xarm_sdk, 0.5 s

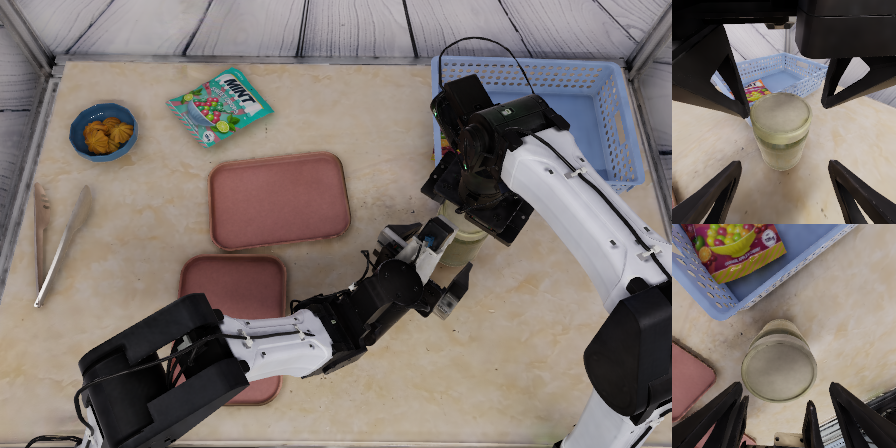R 356 -190 143, 11 -12 -99, -61 -79 3, 85. L 312 -145 109, 68 -65 -33, -68 -73 2, 86. Camera 6 12 856, 42 -1 -91, 0 -100 1
right.set_servo_cartesian([356.0, -189.6, 143.3, 178.5, -9.2, -37.5])
right.set_gripper_position(841)
left.set_servo_cartesian([312.4, -145.2, 108.6, 176.7, -70.7, -40.0])
left.set_gripper_position(848)

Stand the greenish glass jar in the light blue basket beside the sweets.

right.set_servo_cartesian([358.6, -189.2, 154.1, 179.5, -19.6, -21.3])
right.set_gripper_position(850)
left.set_servo_cartesian([272.7, -105.7, 130.4, 180.9, -60.1, -42.3])
left.set_gripper_position(850)
